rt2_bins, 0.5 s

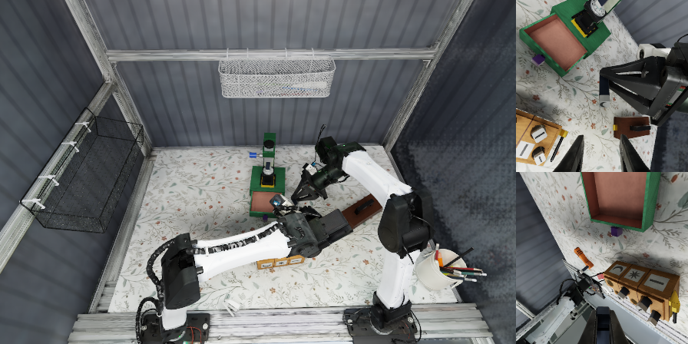R 340 -76 177, -16 70 -69, -22 -71 -67, 12. L 246 -81 218, 76 -10 -65, 42 -68 60, 31. Camera -122 54 880, 63 -1 -77, -2 -100 -1

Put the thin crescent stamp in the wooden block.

0 128 128 129 129 128 127 255 153 129 117 128 129 128 168
